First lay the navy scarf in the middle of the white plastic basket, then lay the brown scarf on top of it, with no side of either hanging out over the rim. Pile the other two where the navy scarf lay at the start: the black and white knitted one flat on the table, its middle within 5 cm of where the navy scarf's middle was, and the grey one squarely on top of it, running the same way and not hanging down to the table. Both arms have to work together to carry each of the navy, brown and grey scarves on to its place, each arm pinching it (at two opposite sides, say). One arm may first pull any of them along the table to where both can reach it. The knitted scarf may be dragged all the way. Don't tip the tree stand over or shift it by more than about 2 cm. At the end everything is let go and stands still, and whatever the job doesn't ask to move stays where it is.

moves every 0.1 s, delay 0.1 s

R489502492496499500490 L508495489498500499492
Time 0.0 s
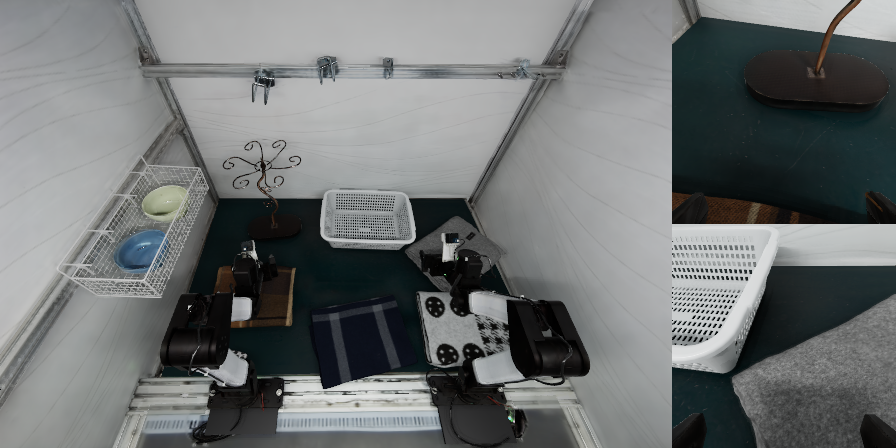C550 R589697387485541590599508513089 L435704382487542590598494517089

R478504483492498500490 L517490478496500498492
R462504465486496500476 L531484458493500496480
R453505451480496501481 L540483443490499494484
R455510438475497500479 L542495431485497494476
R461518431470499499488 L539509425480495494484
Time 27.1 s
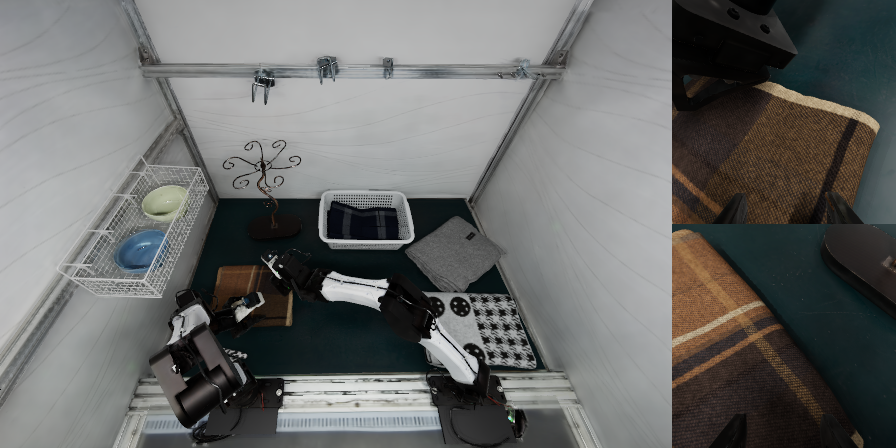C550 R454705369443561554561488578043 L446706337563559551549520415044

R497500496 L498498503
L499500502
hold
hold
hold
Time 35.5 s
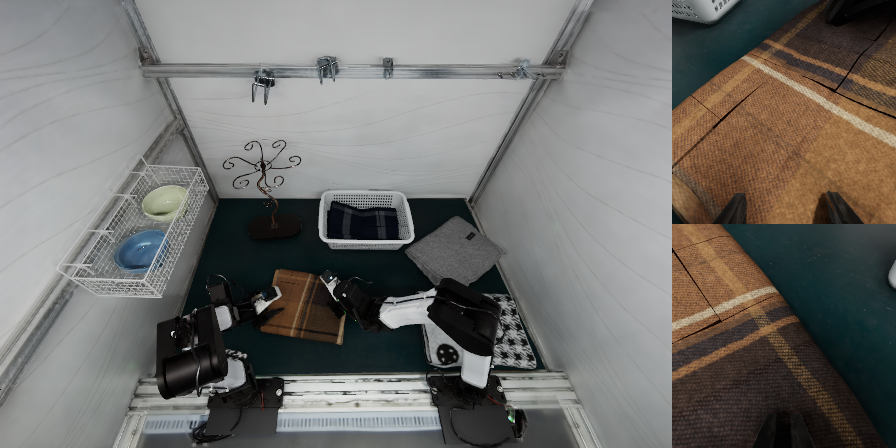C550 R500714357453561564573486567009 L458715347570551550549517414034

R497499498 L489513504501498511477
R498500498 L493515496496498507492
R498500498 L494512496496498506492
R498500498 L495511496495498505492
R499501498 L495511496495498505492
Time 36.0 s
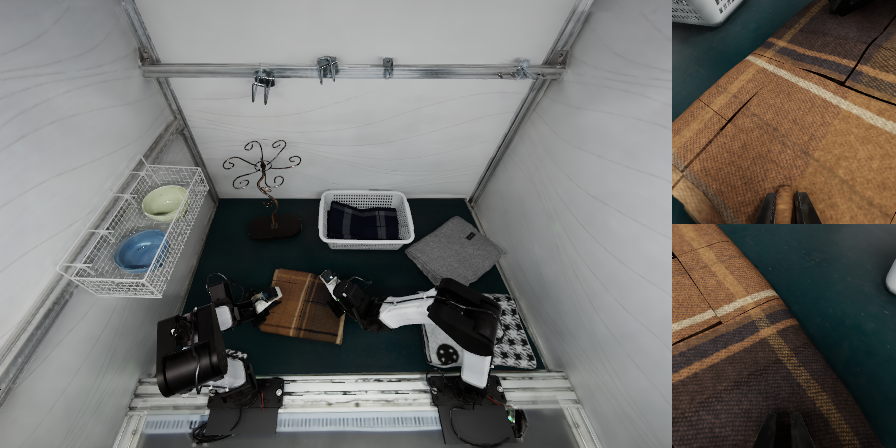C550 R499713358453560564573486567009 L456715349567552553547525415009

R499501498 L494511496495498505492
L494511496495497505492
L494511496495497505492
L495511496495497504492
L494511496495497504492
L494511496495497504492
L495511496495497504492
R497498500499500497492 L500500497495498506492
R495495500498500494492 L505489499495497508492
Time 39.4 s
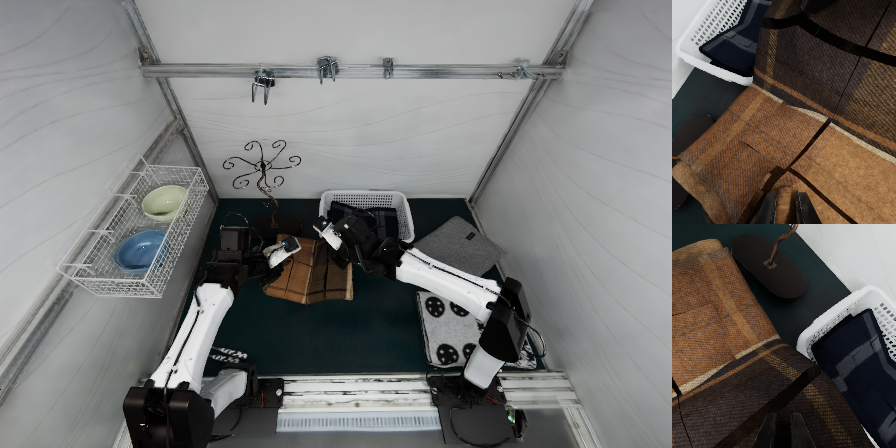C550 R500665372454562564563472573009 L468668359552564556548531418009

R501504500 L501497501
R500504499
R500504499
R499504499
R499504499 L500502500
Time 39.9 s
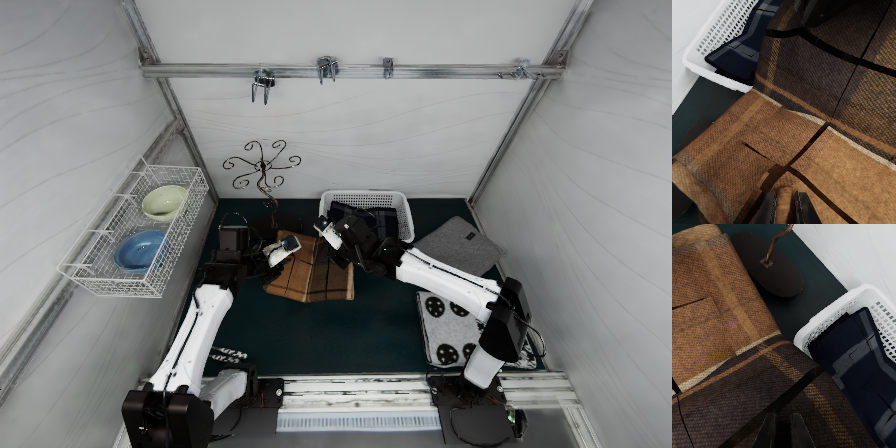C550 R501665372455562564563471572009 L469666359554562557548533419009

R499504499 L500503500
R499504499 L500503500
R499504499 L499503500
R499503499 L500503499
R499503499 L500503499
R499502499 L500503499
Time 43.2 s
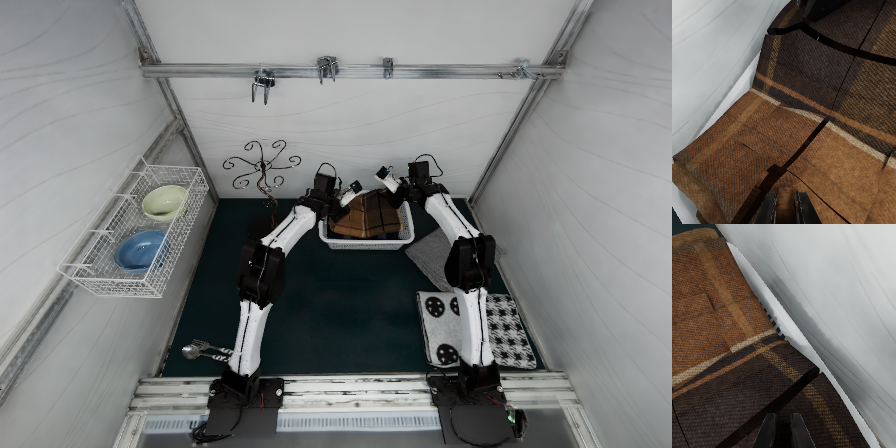C550 R547680441447560560557473578009 L513682424551562560554531422009

R506554504491504488492 L497548509498497506492
R506550503491504490492 L497544508498497505492
R505543502492503491492 L496541507499497504492
R502535501494502495492 L497538507500497502492
R503530503496502498492 L497537507
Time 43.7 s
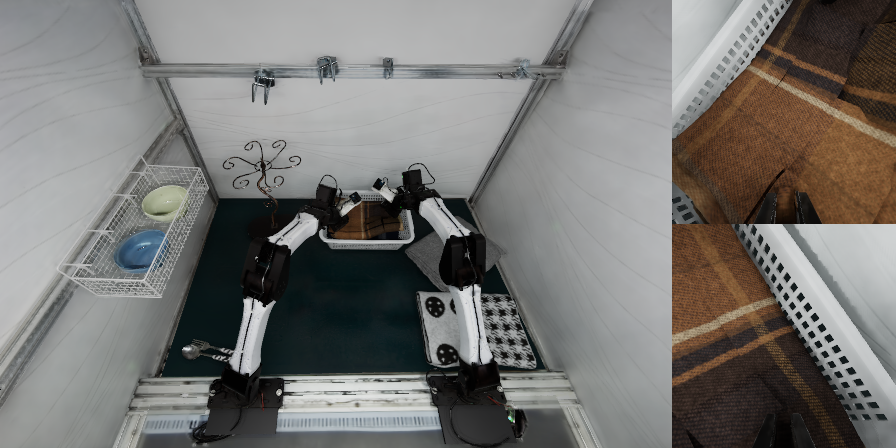C550 R549696441455570555556474579009 L512696425546566559555531422009

R503526503497503501492 L498532507500498500492
R503526503498503501492 L499529506
R502523502498502501515 L500526506500499499515
R501517502498502501515 L500525505499499500515
R501513502498503501512 L501524504499499500513
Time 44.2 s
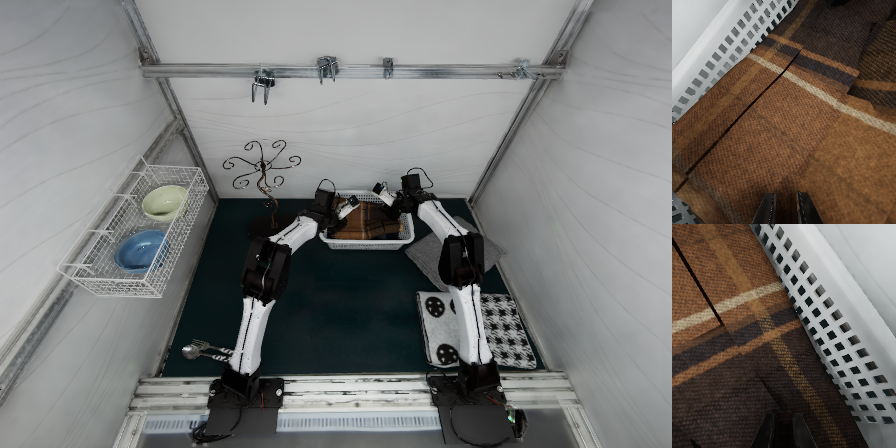C550 R550701441455571554556475579010 L511699426547565560555532423011

R496512499497501501500 L500527499496499502500
R496511498497501501500 L499527497495499502500
R496509498497500501500 L499525496494499503500
R497509498497500500500 L499526496494499503500
R497509498 L499526496494499503500
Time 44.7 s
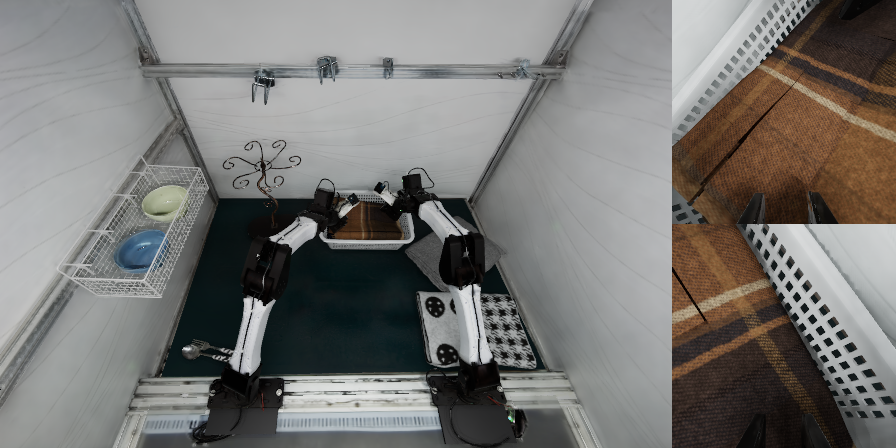C550 R551701442457571556558474577022 L511697428548561563556533425023

R497509498 L499526496494499503500
R497509498 L499526496494499503500
R497509498 L499525496494499503500
R498508499 L499524496494499503500
R499507499 L499522496495499503500
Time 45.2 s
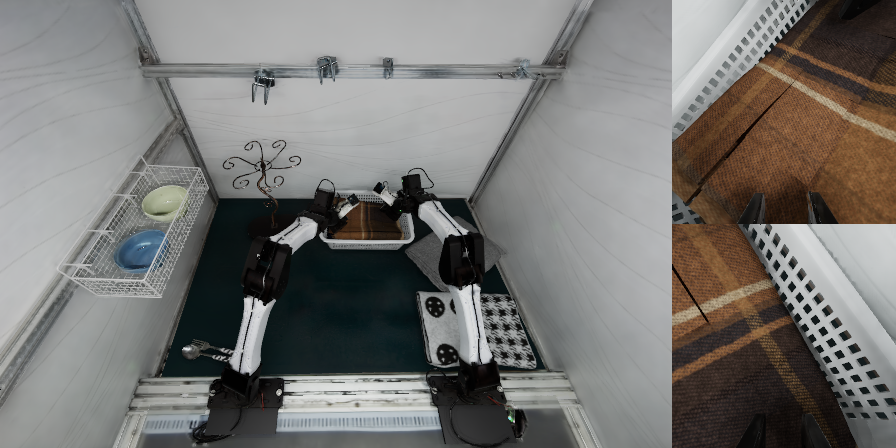C550 R551702442457571555558474578022 L511698428548562563557533424023

R500504500 L499520496495499503500
L498520496496499503500
L498519496496500503500
L498519496496500503500
L498519496496500503500
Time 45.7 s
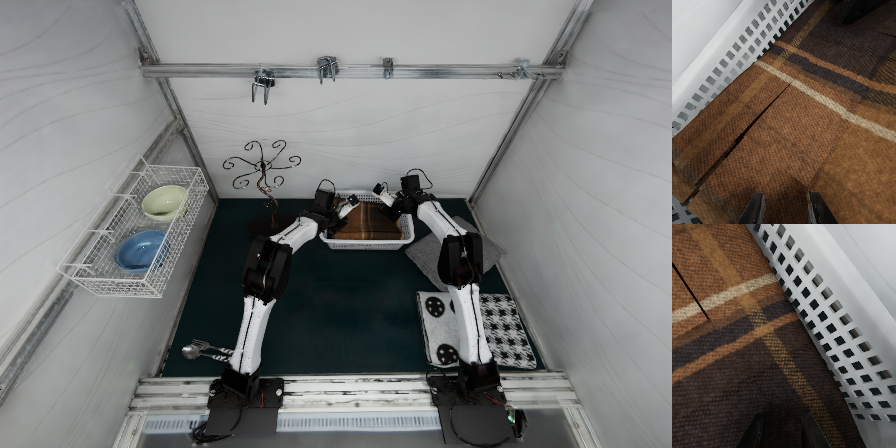C550 R551703442457572554558476578022 L511699428548562562557532424023

L498519496496500503500
L498519496496500503500
L498519496496500503500
L498519496496500503500
L498519497496500503500
L498519496496500503500
R500494500500500498500 L498513496496500504500
R500489500500500495500 L498507497496499506500
R500480500502499497500 L498498497497500505500
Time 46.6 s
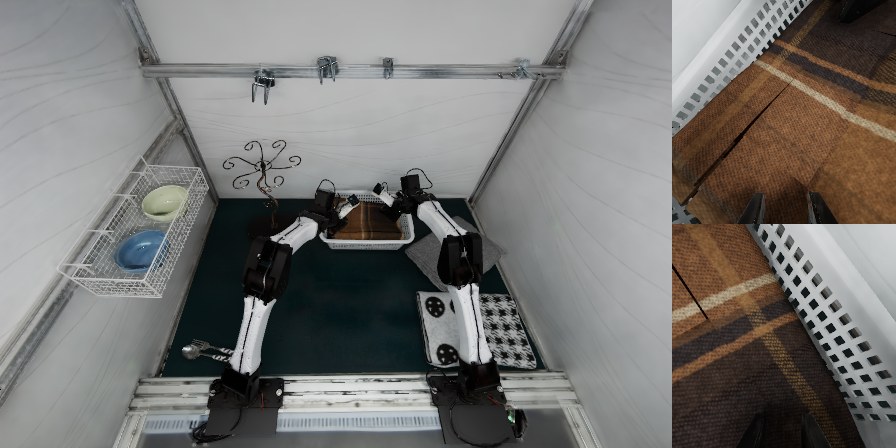C550 R551702442457572554558476578022 L511699428547563562557532424023

R500476498503498499500 L498489497498500504500
R501470496505497505500 L498474497500501502500
R501456496508495509500 L499460497502502500500
R500443497510494511500 L499449499504502498500
R501429500513495512500 L499440500506502497500
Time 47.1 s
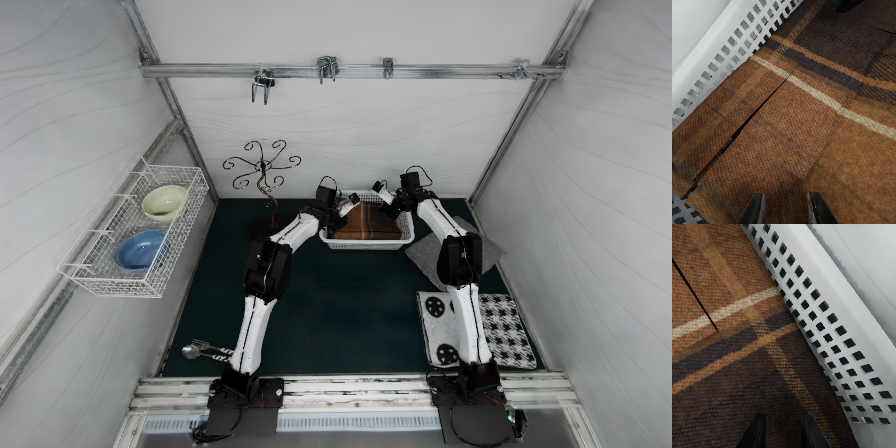C550 R549699442455571554557476579022 L511697427546567559556530423023

R513436495510502510506 L503442487506502496500
R523449488506508508506 L506446474505502496500
R540463473500518507513 L514452451502501496509
R553471466496525506511 L523457437501500496509
R561472459494531505512 L529464431500499496511
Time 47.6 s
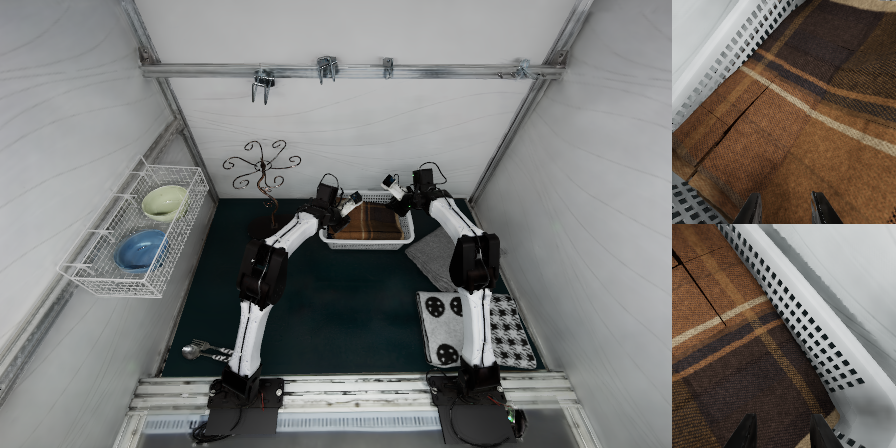C550 R557690436454568557565482574034 L514691417547568555554527420029

R562469458495534505507 L531467434501497495507
R557472452494535504500 L531473441502495494509
R553478447493536504500 L530477445501494494506
R547489441492536504500 L533481448501493494505
R544501436490537504500 L536482450501493494500
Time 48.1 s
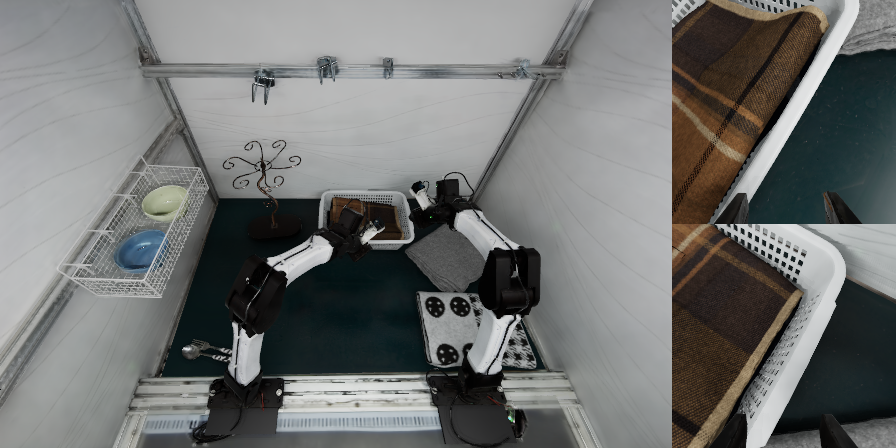C550 R577685416476575561590493544043 L530691386549573547552519417042

R535509440490533503500 L539485452501492494500
R528513448491530503500 L540486454500492493500
R520511463494523502500 L542488457500492493500
R515508472496518501500 L544492460499491493500
R510500484499512500500 L548498464498491494500
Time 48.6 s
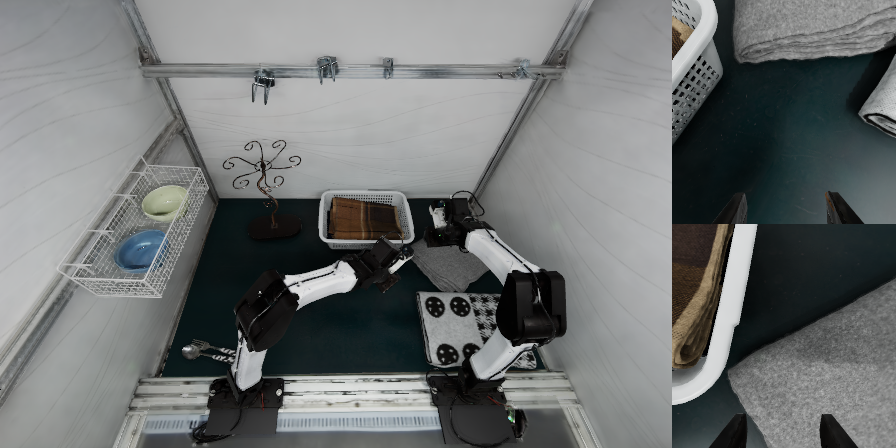C550 R588692396494583555599500511043 L549694361551575543553512416044

R507495489501507500500 L553503467497491494500
R504492492502504499500 L556504470497492495500
R503491493502502499500 L556503472496492496500
R503492493 L551499480497492496500
R502492493 L544497485497492497500
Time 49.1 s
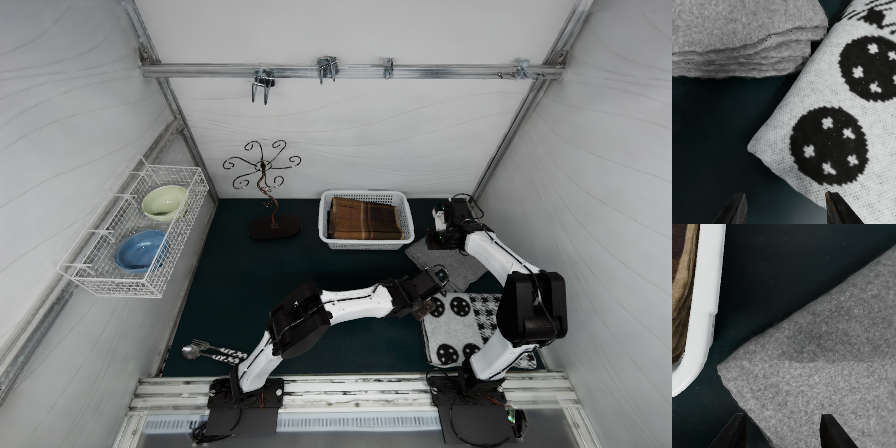C550 R589693395498584554600501503043 L574701343553576538555504417044

R502492494 L528494494499493498500
R501496496 L517493499500494499500
R501500498 L505491504501495500500
R500503499 L500490508502495500500
L498489508502496499500
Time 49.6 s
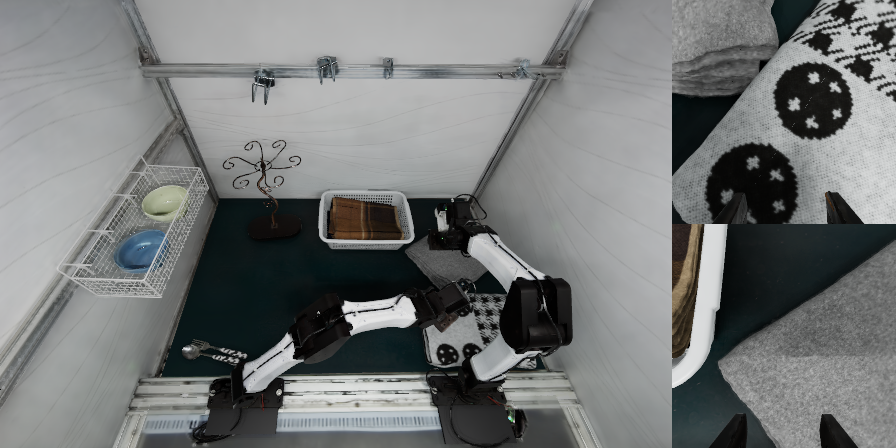C550 R590690393499583555600500502043 L586703337553577536557499418044

L498488509503497499500
L499488509503497499500
L499488508503497499500
L500488507503498498500
L500491506
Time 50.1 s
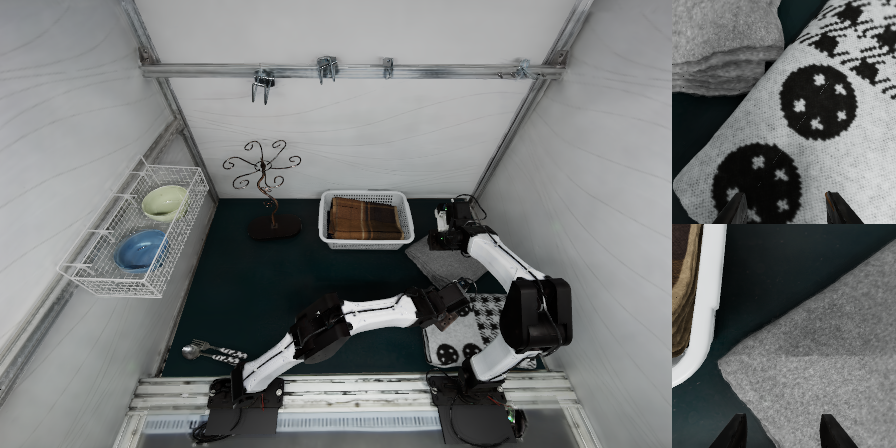C550 R590691393499583555600500502043 L586702338552577538559500419044

L499493504
L500493503
L500494503
L500494502
L500494502
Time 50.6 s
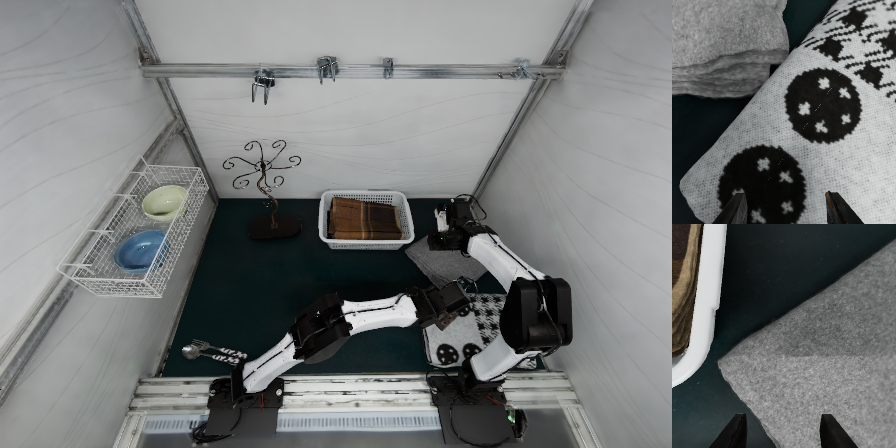C550 R590691393499583555600500502043 L586702339551576539560501420044

L500495501
L500495500
L499496499
L499496499
L499496499
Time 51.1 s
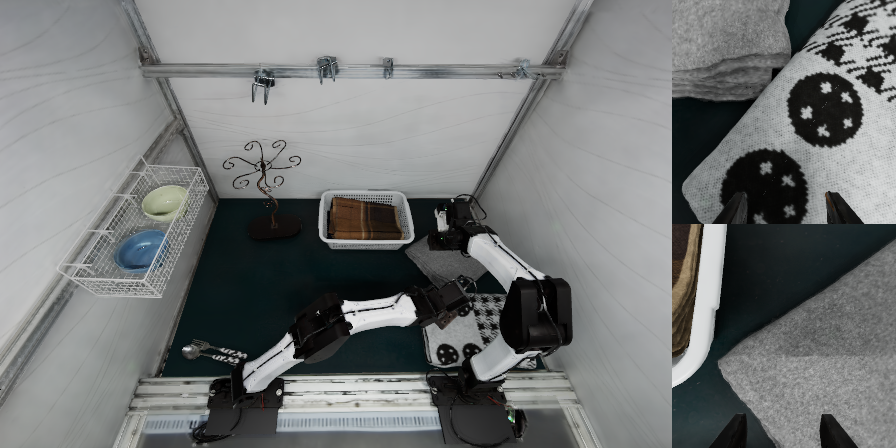C550 R590691393499583555600500502043 L586702339552576540560501420044

L500495499
L501497499
hold
hold
hold
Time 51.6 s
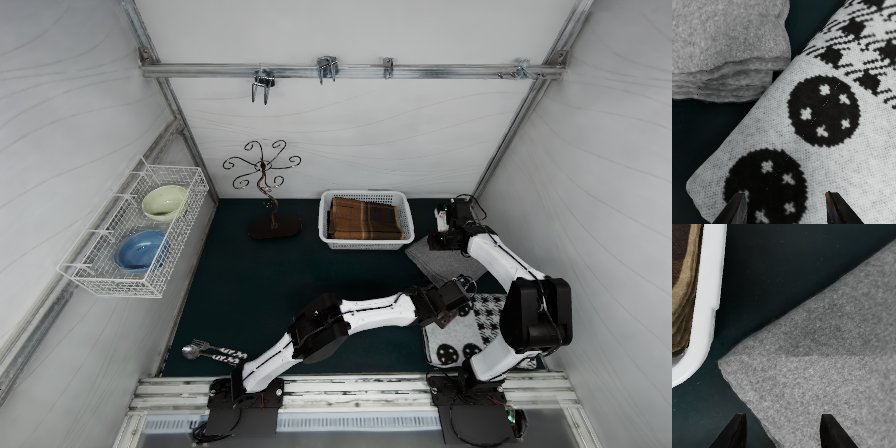C550 R590691393499583555600500502043 L586700339552575540560501420044

L501514500
L501526500500499501500
L500536499
L499540499
L499539498
L498537497
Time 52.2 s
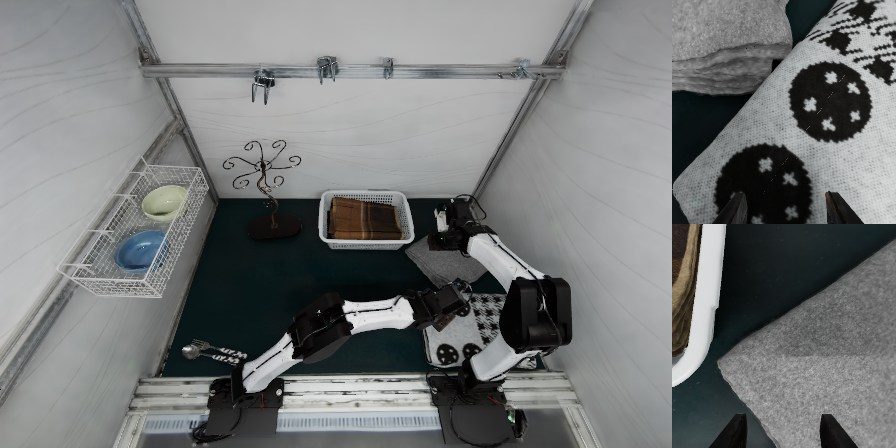C550 R590691393499583555600500502043 L585706339553575540560501420044

L499529497
L500524498
L502519498499499501460
L501518498499499502460
L500519497499499503477
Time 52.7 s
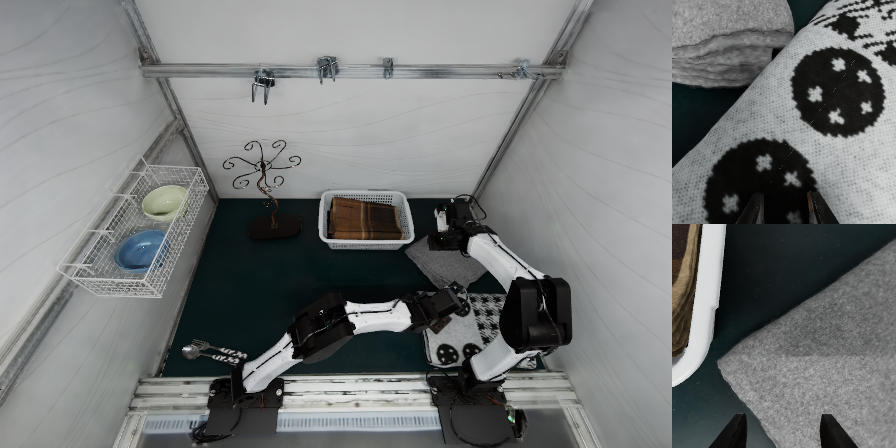C550 R590691393499583555600500502043 L585709339554574541560500420016

L498521498499499504492
L498520498499499504492
L498518499499499503492
L498515499499499503492
L498513499
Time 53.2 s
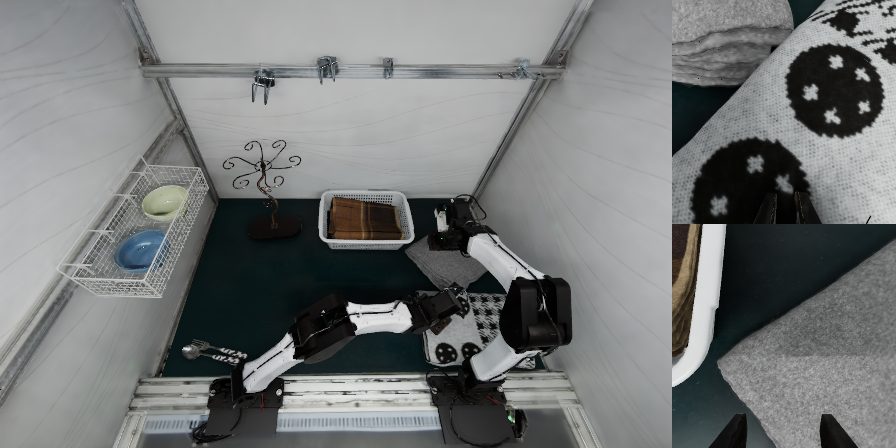C550 R590691393499583555600500502043 L585711339553574541561500421009

L498512498
L498512498
L498512498
L498512498498501502492
L498512498498501502492
L498512498498501502492
R500505500502504500500 L492502499498500502492
R500510500504508500500 L486491500
R502521500506515499500 L472491499498500502492
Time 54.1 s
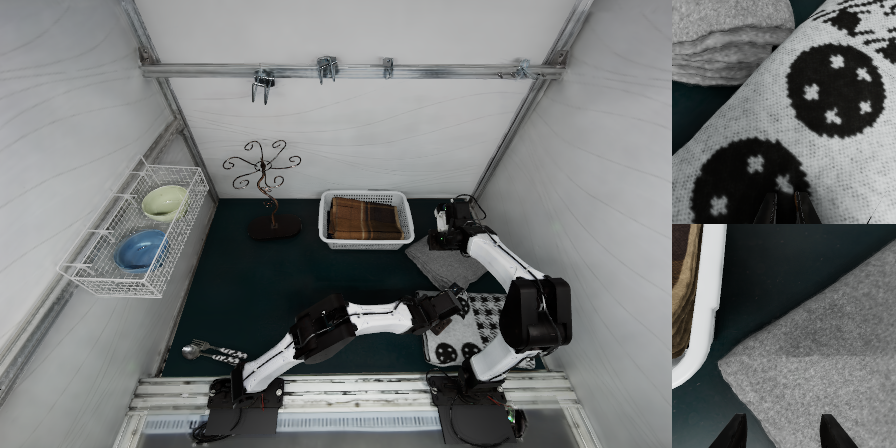C550 R589691393499583556600500501043 L585711339553574542561501421009

R504527499508521499500 L459489498498499503492
R506523502510522499500 L444489498498498503492
R508518506511522499500 L438488499498498503492
R509510508510519499500 L436489500499498502492
R509507506509516499500 L438489501
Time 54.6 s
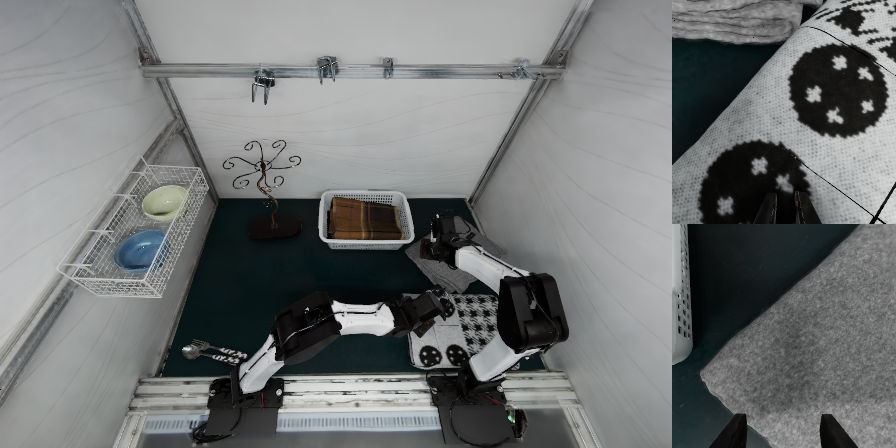C550 R588702392511580559599499483043 L570711337551575542563501422009

R508503504506511499500 L439488501499499500492
R507501502504507499500 L440488500
R506501500502505499500 L441487500500499500492
R505502499502504499500 L442487500
R505502498501503499500 L443488499
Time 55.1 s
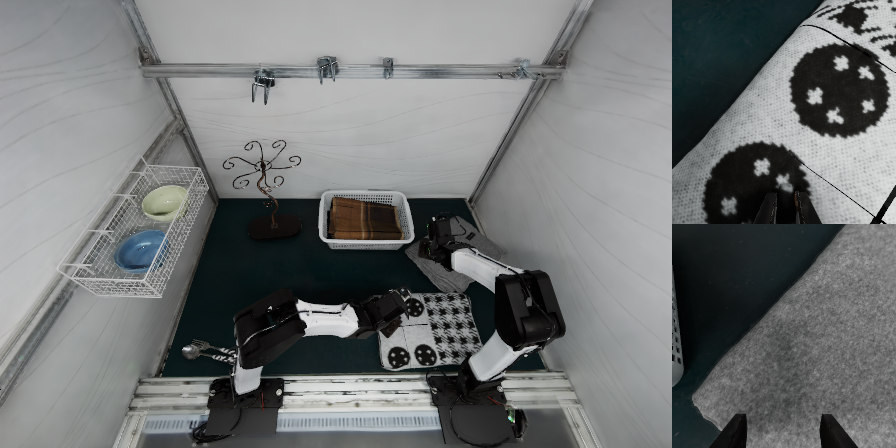C550 R589702393516576562597500474043 L546711337548576543566500425009

R505503498501503499500 L442489499501501499492
R504503498 L443489499
R503501498 L444489499501501499492
L445490498
L445490498501502498492
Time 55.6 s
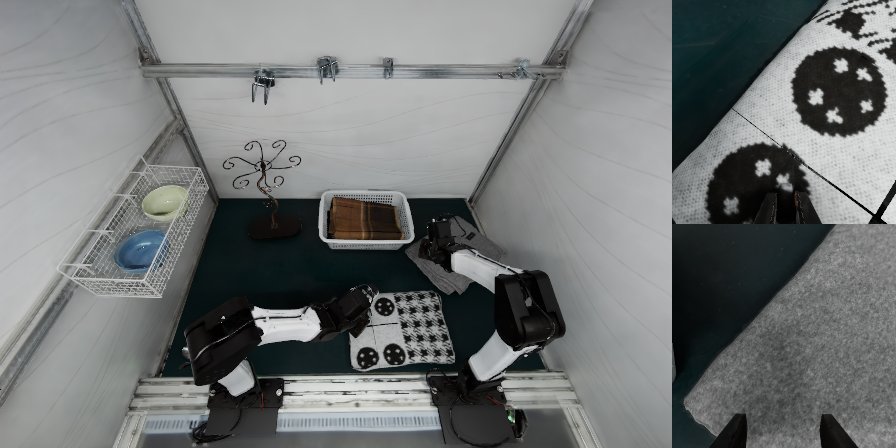C550 R590703393518576563596500472043 L525711337547577544568501427009

L445493497
L447496496501503499492
L452499495501503500492
L457502493500504501492
L467503493500505502492
